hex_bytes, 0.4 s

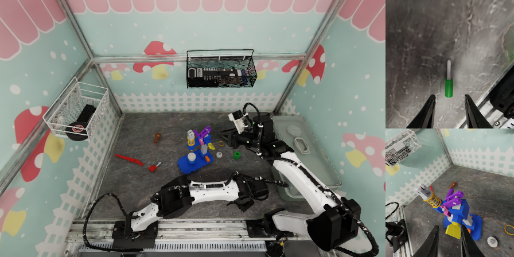R 131 592 443, -80 37 47, 60 39 70, 27. L 231 836 230, 23 97 12, 55 -2 -83, 38. Camera 883, 0 78 63, 100 0 0

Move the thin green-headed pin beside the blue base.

800800800800800800B4F7EC7F78998067F78029BA
